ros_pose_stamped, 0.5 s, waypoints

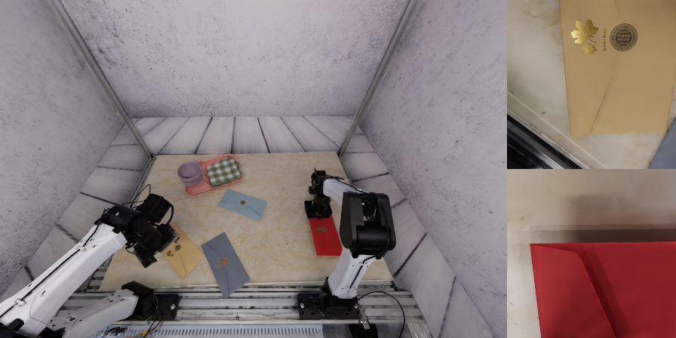R 322 -326 32, -2 -4 -100, -1 -100 4, 40. L 151 252 139, 2 -2 -100, 75 -66 3, 72. Camera -61 -59 802, 66 0 -75, 0 -100 -1
right_pose: {position: {x: 0.3224, y: -0.3262, z: 0.0316}, orientation: {x: 1.000, y: -0.005, z: -0.011, w: 0.019}}
right_gripper: {position: 0.0399}
left_pose: {position: {x: 0.1513, y: 0.2523, z: 0.1385}, orientation: {x: 0.911, y: 0.411, z: 0.005, w: 0.012}}
left_gripper: {position: 0.0722}

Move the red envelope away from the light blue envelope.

right_pose: {position: {x: 0.3263, y: -0.3301, z: 0.0273}, orientation: {x: 1.000, y: 0.001, z: -0.002, w: 0.022}}
right_gripper: {position: 0.0354}
left_pose: {position: {x: 0.1514, y: 0.2523, z: 0.1387}, orientation: {x: 0.912, y: 0.411, z: 0.005, w: 0.012}}
left_gripper: {position: 0.0728}
